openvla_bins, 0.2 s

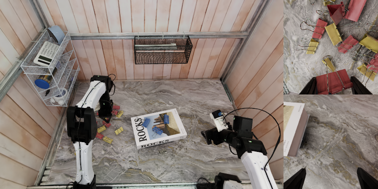R 350 180 805, -25 -4 97, 93 -28 23, 88. L -192 131 906, 3 80 60, -5 -60 80, 54. Camera 886, -1 -64 -77

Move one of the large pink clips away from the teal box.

128 128 128 128 128 128 254 127 128 128 128 128 128 103
